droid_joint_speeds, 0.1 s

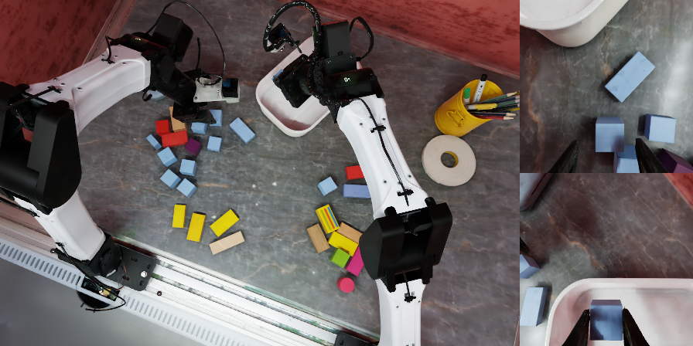R joints 33 144 132 -41 -21 -25, 490 86 108, 27 60 -75, 91 -42 0, 27. L joints -1 112 75 -43 27 68, 385 217 55, 13 -45 -89, -96 -30 1, 49. Camera 125 13 786, 21 7 -97, 35 -94 1

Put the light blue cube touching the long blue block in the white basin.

[0.00, 0.11, -0.01, 0.21, 0.00, 0.00, 0.82, 0.00, 0.04, -0.07, 0.12, 0.00, 0.00, 0.47]
